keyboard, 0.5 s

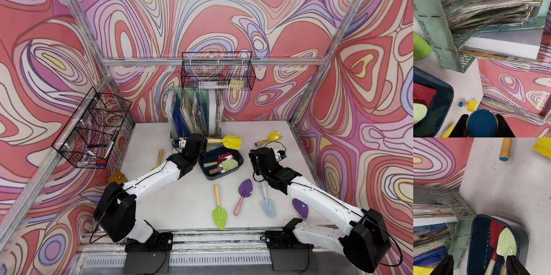R 228 690 456, -5 57 82, 36 78 -51, 48. L -19 647 517, 26 44 86, 9 -90 43, 24. Camera 880, 0 77 64, 100 0 0

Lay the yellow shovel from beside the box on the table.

R> d85 f67 w7 k28 q25 l26 L> a103 f40 s45 k20 e22 j33 x24
